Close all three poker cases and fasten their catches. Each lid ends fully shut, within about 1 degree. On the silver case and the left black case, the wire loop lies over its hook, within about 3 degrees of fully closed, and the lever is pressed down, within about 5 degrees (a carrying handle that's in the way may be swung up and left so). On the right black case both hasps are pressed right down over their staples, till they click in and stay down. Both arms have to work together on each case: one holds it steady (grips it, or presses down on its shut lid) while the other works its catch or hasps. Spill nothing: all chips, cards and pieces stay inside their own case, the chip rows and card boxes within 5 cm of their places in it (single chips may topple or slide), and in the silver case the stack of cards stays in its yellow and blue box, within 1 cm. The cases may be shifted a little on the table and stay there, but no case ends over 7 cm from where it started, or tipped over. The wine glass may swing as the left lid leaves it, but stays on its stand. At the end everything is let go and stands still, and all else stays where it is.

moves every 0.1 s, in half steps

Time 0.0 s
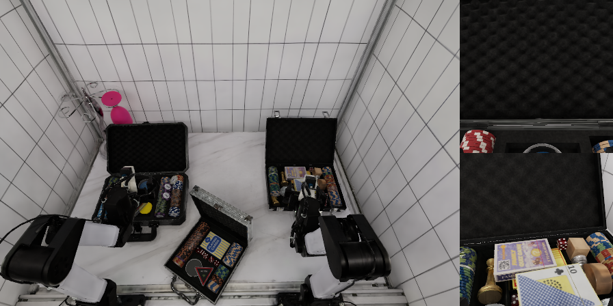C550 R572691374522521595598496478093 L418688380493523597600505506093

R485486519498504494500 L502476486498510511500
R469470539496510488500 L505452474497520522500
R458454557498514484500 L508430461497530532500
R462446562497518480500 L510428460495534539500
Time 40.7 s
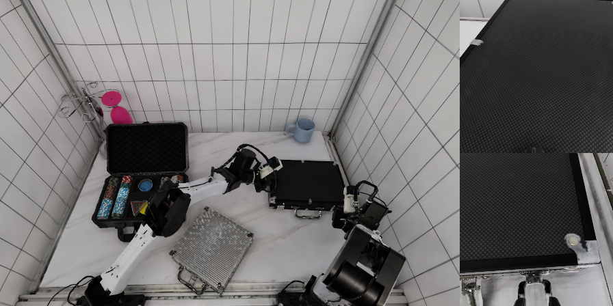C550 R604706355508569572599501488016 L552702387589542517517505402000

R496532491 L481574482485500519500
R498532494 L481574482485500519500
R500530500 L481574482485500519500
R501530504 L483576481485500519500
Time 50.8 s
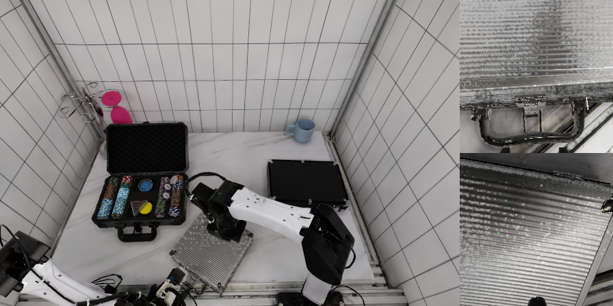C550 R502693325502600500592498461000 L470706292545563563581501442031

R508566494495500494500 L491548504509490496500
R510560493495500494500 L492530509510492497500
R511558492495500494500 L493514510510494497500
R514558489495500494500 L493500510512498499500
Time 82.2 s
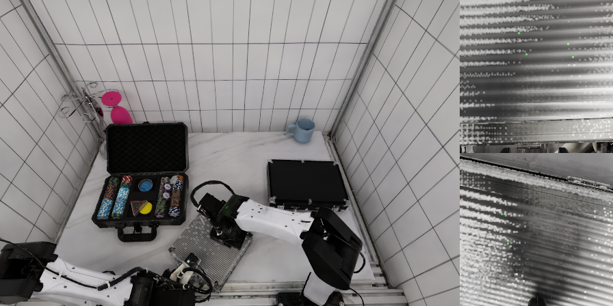C550 R501703325493600506591509460000 L471715300532581550579507439033

R549576465481496472500 L500506503500500500508
R547574466482496473500 L502508503500500500505
R547574466482496473500 L504510505
R549576465481496472500 L502512506
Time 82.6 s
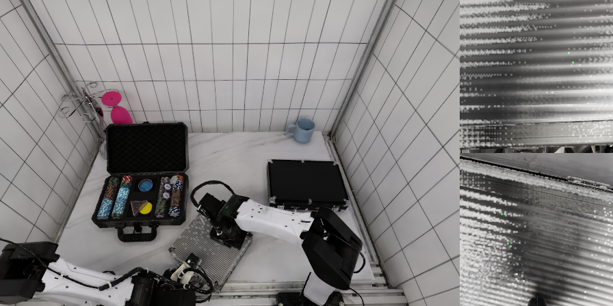C550 R501703325493600506591509460000 L471716300532581550579507439039

R549576465481496472500 L502512506
R549576465481496472500 L501512504
R549576465481496472500 L498514504
R549576465481496472500 L496512505
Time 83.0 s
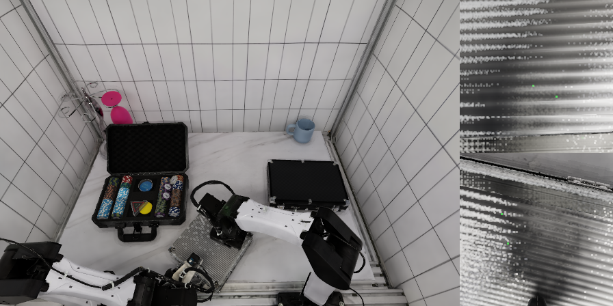C550 R501703325493600506591509460000 L472716300532581550579506439039

R549576465481496472500 L494510505
R549574465481496472500 L492510503
R549576465481496472500 L492510503
R549574465481496472500 L491512502
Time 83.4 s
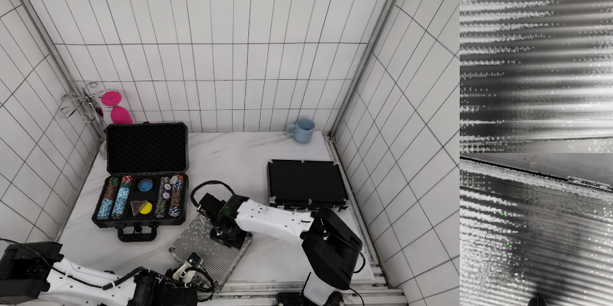C550 R501703325493600506591509460000 L473717301532580550579506439039

R549576465481496472500 L491510502
R549574465482496473500 L494506502
R549574465482496473500
R549576465481496472500
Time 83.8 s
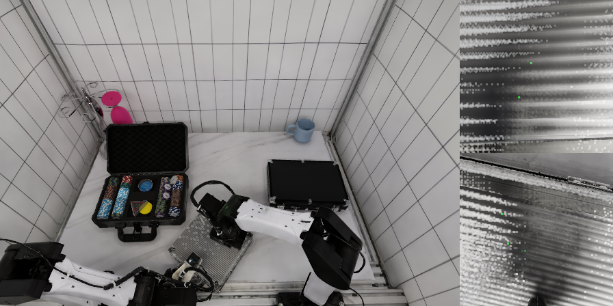C550 R501703325493600506591509460000 L472718301532581550579507439039

R549576465481496472500
R549576465481496472500
R549576465481496472500
R549576465481496472500 L500500500500500500479
R549576465481496472500 L500500500500500500479
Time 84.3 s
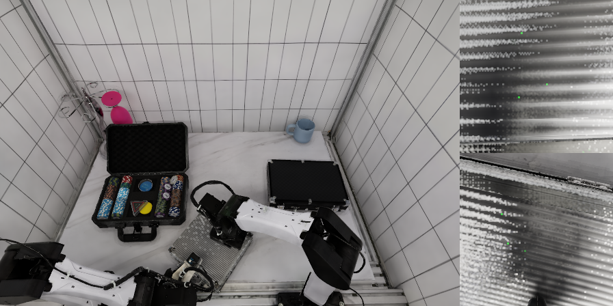C550 R501703325493600506591509460000 L472718301532581550579507439030

R549576465481496472500 L500500500500500500488
R549576465481496472500
R549574465482496473500
R549574465482496473500
R549576465481496472500
R550576467481496472500
R549576465481496472500
R549576465481496472500
R549576465481498472500
R549576465481498472500
R549576465481496472500
R549576465481496472500
R549574465482496473500 L503498500494500502500
R549574465482496473500 L502498503491500504500
R549576465481496472500 L505496506489500508500
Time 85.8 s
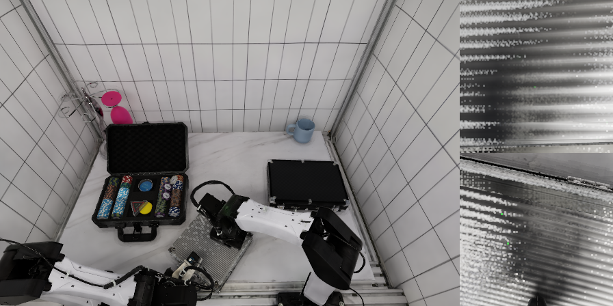C550 R501703325493600506591509460000 L471718301531582548579506439020

R549576465481496472500 L508494507487500510500
R549576465481496472500 L508494507486502511500
R549576465481496472500 L508494507488502511500
R549576465481496472500 L509494506488502511500
